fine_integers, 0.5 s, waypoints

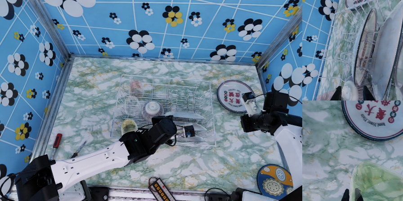R 316 -355 141, 38 0 -92, 23 -97 9, 7. L 281 -33 194, 70 -44 -56, -69 -22 -69, 28. Camera 10 39 865, 47 1 -88, 5 -100 1
31599,-35512,14077,30114,3764,5991,683,28104,-3347,19432,-18708,18230,-13601,2791

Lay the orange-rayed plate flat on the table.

30100,-35586,10077,30674,3659,4217,0,29142,-4097,18632,-18690,18279,-13552,2792
